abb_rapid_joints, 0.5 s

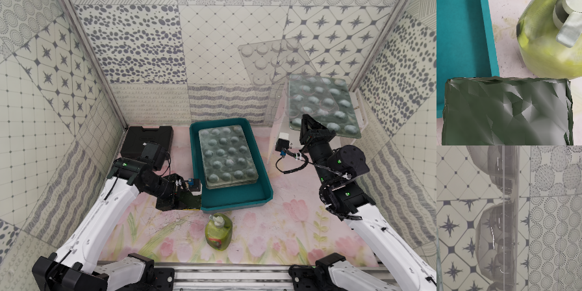R joints 21 57 53 17 9 -94, 349 -206 442, 96 18 21, -21 -2 98, 4. L joints -17 69 71 -76 28 71, 194 163 226, 7 -54 -84, -100 2 -9, 51. Camera -119 55 884, 64 0 -77, 0 -100 0
T_ROB_R: MoveAbsJ [21.0,57.0,53.3,16.9,9.3,-93.9], vmax, fine, tool0;
T_ROB_R: g_MoveTo 3.7;
T_ROB_L: MoveAbsJ [-17.3,69.3,70.9,-76.3,28.0,71.3], vmax, fine, tool0;
T_ROB_L: g_MoveTo 51.0;

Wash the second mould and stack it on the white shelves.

T_ROB_R: MoveAbsJ [16.2,57.8,60.6,0.3,22.1,-92.1], vmax, fine, tool0;
T_ROB_R: g_MoveTo 0.0;
T_ROB_L: MoveAbsJ [-15.8,76.6,73.2,-83.2,32.8,87.2], vmax, fine, tool0;
T_ROB_L: g_MoveTo 46.6;
